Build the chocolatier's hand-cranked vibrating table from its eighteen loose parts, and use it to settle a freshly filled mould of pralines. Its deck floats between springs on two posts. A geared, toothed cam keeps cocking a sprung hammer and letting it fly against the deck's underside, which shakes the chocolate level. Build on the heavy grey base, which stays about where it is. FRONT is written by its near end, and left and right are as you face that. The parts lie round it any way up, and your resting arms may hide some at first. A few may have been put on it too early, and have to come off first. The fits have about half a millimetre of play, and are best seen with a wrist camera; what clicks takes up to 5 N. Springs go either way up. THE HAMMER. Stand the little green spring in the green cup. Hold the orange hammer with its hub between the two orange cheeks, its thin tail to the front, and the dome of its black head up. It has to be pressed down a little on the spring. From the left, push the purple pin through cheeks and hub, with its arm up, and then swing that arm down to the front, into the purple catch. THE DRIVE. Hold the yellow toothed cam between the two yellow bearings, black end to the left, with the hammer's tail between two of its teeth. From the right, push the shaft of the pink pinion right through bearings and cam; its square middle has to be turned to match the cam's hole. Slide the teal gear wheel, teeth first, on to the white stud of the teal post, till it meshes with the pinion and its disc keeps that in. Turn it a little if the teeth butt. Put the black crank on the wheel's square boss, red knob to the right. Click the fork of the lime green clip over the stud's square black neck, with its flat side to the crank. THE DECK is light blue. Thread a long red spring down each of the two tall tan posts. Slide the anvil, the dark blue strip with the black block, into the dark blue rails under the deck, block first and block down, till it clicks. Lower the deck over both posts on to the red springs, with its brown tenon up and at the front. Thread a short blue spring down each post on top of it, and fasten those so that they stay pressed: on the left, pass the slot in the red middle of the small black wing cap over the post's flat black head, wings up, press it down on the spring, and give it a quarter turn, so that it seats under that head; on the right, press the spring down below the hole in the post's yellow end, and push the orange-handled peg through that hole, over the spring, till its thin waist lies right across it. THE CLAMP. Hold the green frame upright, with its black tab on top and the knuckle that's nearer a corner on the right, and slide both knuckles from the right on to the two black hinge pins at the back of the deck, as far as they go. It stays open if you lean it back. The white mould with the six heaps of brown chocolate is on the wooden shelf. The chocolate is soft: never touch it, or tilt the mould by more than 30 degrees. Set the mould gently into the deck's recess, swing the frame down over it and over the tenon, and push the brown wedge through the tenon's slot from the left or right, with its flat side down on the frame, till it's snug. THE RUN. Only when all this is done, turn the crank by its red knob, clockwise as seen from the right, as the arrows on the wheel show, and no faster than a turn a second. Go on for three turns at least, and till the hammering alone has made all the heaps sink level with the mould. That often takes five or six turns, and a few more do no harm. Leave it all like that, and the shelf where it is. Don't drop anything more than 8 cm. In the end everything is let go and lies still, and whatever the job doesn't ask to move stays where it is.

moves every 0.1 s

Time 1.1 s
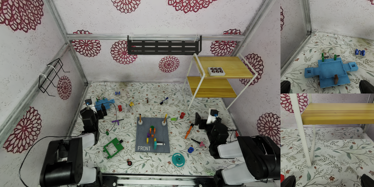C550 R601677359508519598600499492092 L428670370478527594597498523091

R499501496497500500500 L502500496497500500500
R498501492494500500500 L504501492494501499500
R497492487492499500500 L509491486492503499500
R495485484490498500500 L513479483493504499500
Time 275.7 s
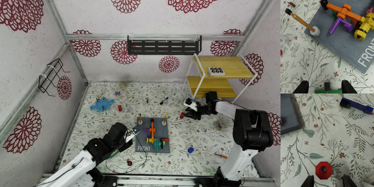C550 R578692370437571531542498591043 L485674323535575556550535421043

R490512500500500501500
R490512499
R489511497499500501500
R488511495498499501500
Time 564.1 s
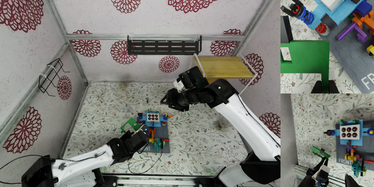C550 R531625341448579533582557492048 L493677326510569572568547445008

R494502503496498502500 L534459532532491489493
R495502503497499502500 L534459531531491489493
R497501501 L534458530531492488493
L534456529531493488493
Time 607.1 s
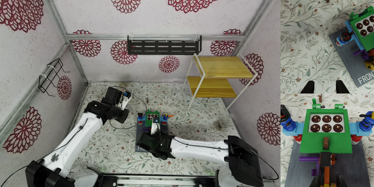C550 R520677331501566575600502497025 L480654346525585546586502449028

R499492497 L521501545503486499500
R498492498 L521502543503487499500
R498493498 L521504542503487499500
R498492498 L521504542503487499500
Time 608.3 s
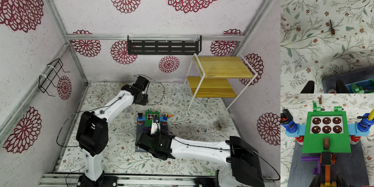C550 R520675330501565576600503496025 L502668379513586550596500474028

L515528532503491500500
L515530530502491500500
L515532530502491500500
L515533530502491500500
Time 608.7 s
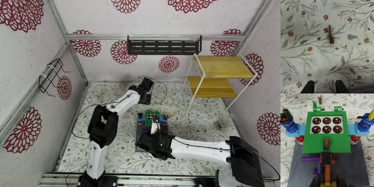C550 R520675330501565576600503496025 L508678387510586550598500480028

L513532528502492501500
L508523521502494501500
L507519518502494501500
L506516516502494501500
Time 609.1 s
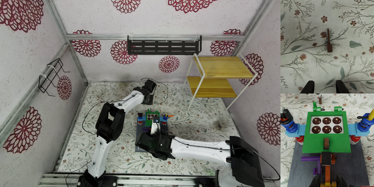C550 R520675330501565576600503496025 L511686392508586550599500484028

L507516517502494501500
L506519514501495502500
L504519510500496502500
L501515508501496502500
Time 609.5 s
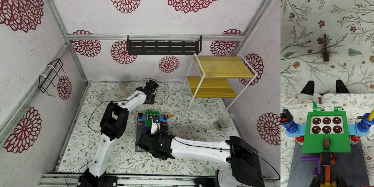C550 R520675330501565576600503496025 L513690395507586550599499487028

L501513507501496502500
L502511508501497502500
L504512509501497501500
L503514508501497502500
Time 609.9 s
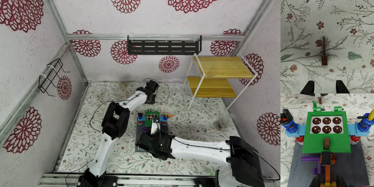C550 R520675330501565576600503496025 L514692397507586550599499488028

L502513507500497502500
L501511505500498502500
L500508504
L498508502500498502500
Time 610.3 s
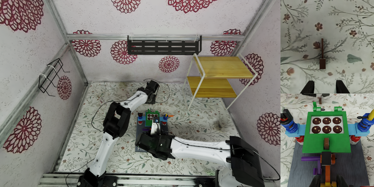C550 R520675330501565576600503496025 L515693398507586550599499489028

L498508502500498502500
L498508502500498502500
L498508502500498502500
L498507502
L499504501
hold
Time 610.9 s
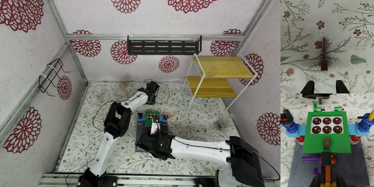C550 R520675330501565576600504496025 L515695398505586550600500490028

hold
hold
hold
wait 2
L499506505
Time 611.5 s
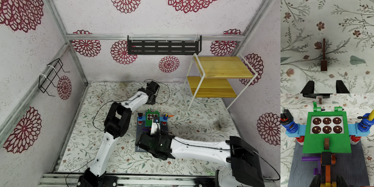C550 R520675330501565576600504496025 L515695398504586551600500491028

L498511509501499499500
L498512509
L498514507
L497513508
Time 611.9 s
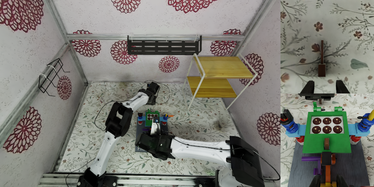C550 R520675330501565576600504496025 L516699400505586551600500491028

L497512509
L496511509
L496508509
L496507508500500500500
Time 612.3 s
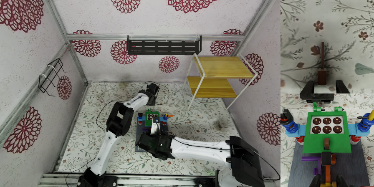C550 R520675330501565576600504496025 L516702401504586551600500491028

L497506508
L497507507
L496507504
L495505503
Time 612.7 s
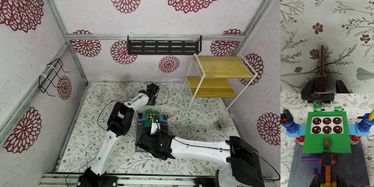C550 R520675330501565576600504496025 L516704402504586551600500492028

L496503503
L496502503
L496502503
L496502503
L497502502
L498502501
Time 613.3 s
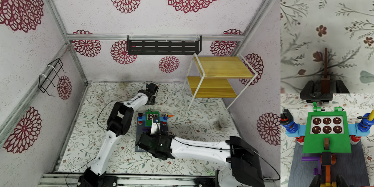C550 R520675330501565576600504496025 L514704404504586551600500492028

L500502499
L502502499
L502502499
L501502498
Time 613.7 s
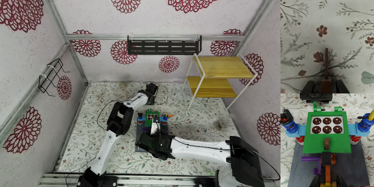C550 R520675330501565576600504496025 L514704404504586551600501492028

L502500499
L502499499
hold
hold
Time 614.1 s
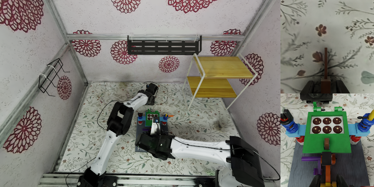C550 R520675330501565576600504496025 L515704404504586551600500491028

L501499499500500500472
L500499499500500500472
L500499499500500500489
L500499499500500500489
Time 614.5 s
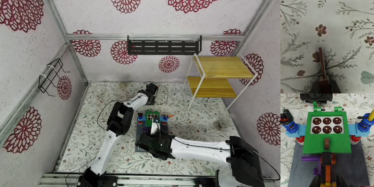C550 R520675330501565576600504496025 L515704404504586551600500491011

L500499499500500500489
hold
hold
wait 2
R511498500499496499500 L499494497498500501490
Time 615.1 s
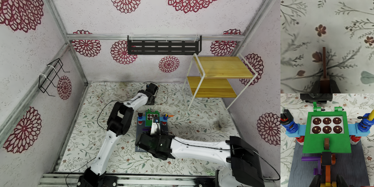C550 R520675330501565576600504496025 L515704404504586551600500491010

R522496500497493498500 L498489495497500501491
R536493499495489497500 L498477492497503501491
R543490499494486497500 L499465490498505500491
R531494498495488498500 L500465492499505499491
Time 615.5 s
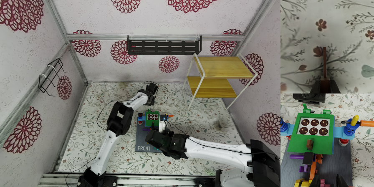C550 R530671330496567574600502503025 L514703401504588547599502489010

R523498496495487498500 L501453489500508498491
R519503495494487497500 L500443487501510498491
R521505495494488496500 L499443486501511498491
R518502496495490498500 L497442483501512499491
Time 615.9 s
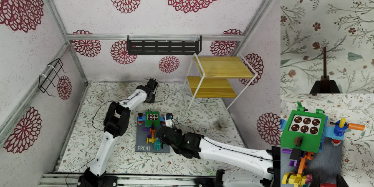C550 R537669330490570571599501513025 L515691398510588547598500480010

R512503495496491498500 L495446480499513500491
R511506495496492498500 L493452478498514501491
R508507495496494498500 L492451476498515501491
R506507496497496499500 L492447477499515500491
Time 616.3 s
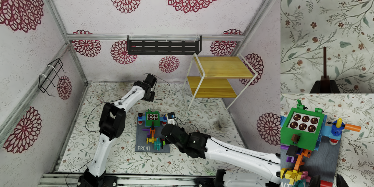C550 R539669329487571569598500518025 L514680393515589543595500468010

R503506496497497499500 L493444478499515499491
R504507496497498499500 L495440479500515498491
R504506497 L496438480502516498491
R504506497 L496442479502516498491
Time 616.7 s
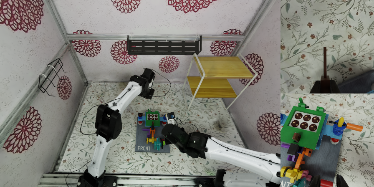C550 R539669329486572568598500520025 L513667388521589539589499455010

R505506497 L497444477503518497491
R504504497 L497446476504521496491
R502502498 L497456473504524496491
L498464471505526496491
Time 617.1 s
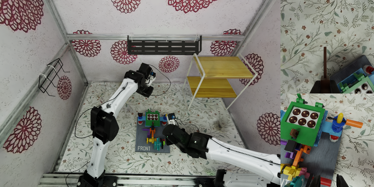C550 R540670328486573567598500521025 L512656383530588536579498439010

L497475467503527497491
L496485463501528498491
L496489464501529499491
L495490463500529499491
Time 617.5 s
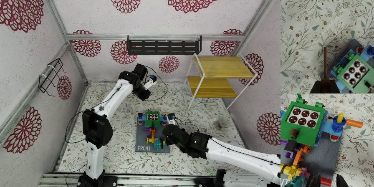C550 R540670328486573567598500521025 L511654373538589526561497421010

L496489463501529498491
L497489463502529497491
L497495464503529496491
L498499467504529496491
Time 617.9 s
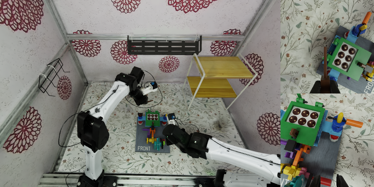C550 R540670328486573567598499521025 L509656364544589515538497407010

L498509468504528496491
L499515469504528496491
L499519470503528496491
L500517473504527495491
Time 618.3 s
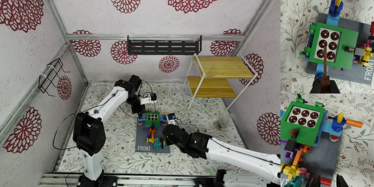C550 R540670328486573567598499521025 L507665354545589501512495401010

L501506482504519494491
L501503483504517494491
L502501484504516494491
L502500484503514495491
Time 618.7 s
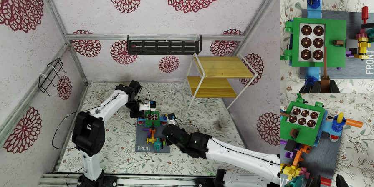C550 R540670328486573567598499521025 L506672349545589494496495400010

L502501485502512495491
L502500487502510495491
L503499487502509495491
L503498489502507496491
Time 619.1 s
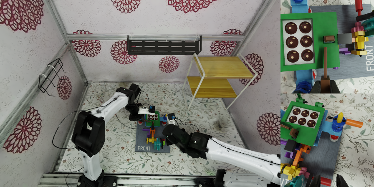C550 R540670328486573567598499521025 L505676347545589491487496401010

L504496491502506496491
L504495492501505496491
L504496493501503496491
L504497493500503496491
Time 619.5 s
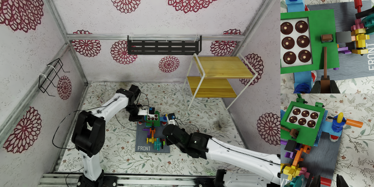C550 R540670328486573567598499521025 L505677346545589491484498401010

L504497492499502496491
L503497491498502497491
L502497490498501498491
L502496491498501498491
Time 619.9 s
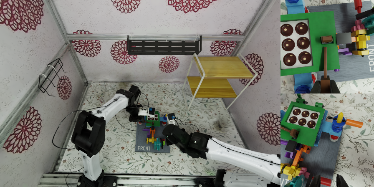C550 R540670328486573567598499521025 L505678346546588491483498401010

L501496491
L501496491498501498491
L501496490498501498491
L501496491
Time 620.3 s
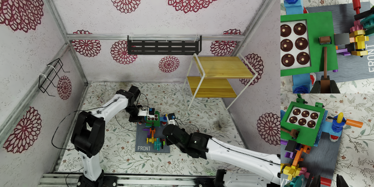C550 R540670328486573567598499521025 L505678346547588490483498401010

L501496493
L501497496
L500497497
L500497499
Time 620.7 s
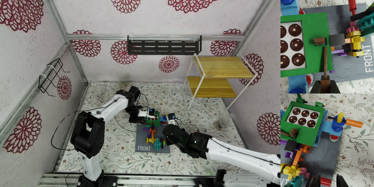C550 R540670328486573567598499521025 L506677344547588489483497402010

L501497500
L501498501
hold
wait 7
L499500503502495494491
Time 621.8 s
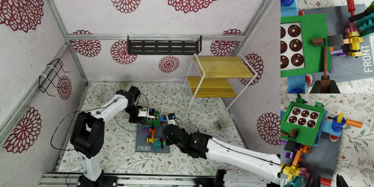C550 R540670328486573567598499521025 L506677344548587489482497402010

L498501504504490489491
L498502503503490490491
L500500507502492493491
L504499510502496495491
